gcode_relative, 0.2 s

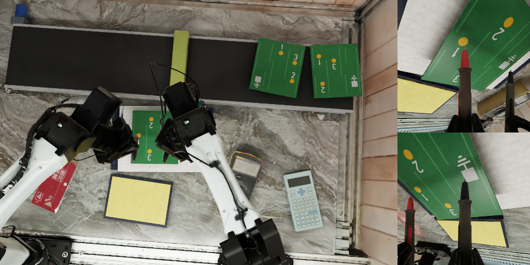R 302 -54 125, -19 38 -90, -42 -86 -28, 12. L 300 38 125, -9 -43 -90, 62 -73 28, 12. Camera 252 -144 981, 11 2 -99, 7 -100 -1

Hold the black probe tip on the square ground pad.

T1 G91 G1 X-0.1 Y-0.6 Z-5.1 A-0.3 B0.8 C0.0 S0.0
T2 G91 G1 X0.0 Y0.0 Z0.0 A0.0 B0.0 C0.0 S0.0
